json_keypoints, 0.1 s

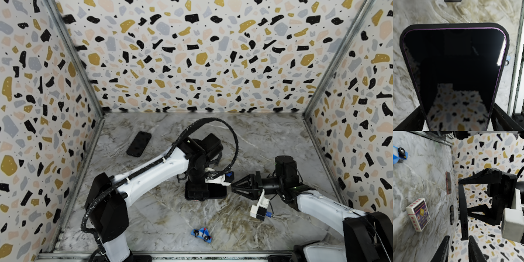R 215 -88 170, 2 98 -18, 9 18 98, 23. L 217 30 166, 0 -19 -98, -100 3 -1, 74. Camera -138 62 889, 65 -1 -76, 0 -100 1
{"right": {"points": [212.1, -205.8, 192.1, 212.7, -91.7, 149.2, 216.8, -84.0, 191.5]}, "left": {"points": [216.2, 52.8, 283.9, 169.6, 31.7, 165.6, 263.5, 28.5, 166.5]}}

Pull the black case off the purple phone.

{"right": {"points": [217.7, -210.9, 199.1, 215.3, -96.6, 156.6, 222.5, -89.0, 199.5]}, "left": {"points": [216.3, 52.8, 283.8, 174.2, 31.6, 165.6, 258.8, 28.7, 166.3]}}
